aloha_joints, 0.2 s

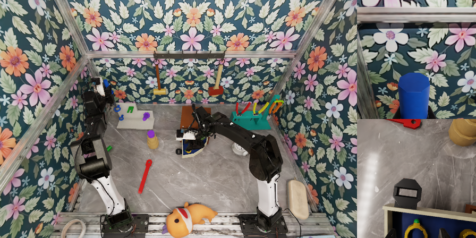R joints 35 118 101 -55 -30 -58, 331 25 124, -9 56 -82, 99 14 -2, 40. L joints 21 113 86 29 24 -1, 584 449 307, 100 -5 1, -5 -100 -1, 20. Camera -119 66 889, 64 1 -77, 0 -100 -1
[0.364, 1.966, 1.499, 0.503, 0.411, -0.021, 0.21, 0.611, 2.062, 1.755, -0.957, -0.531, -1.006, 0.43]

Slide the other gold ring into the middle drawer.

[0.355, 1.996, 1.422, 0.588, 0.393, -0.019, 0.00, 0.608, 2.040, 1.769, -0.973, -0.530, -1.006, 0.43]
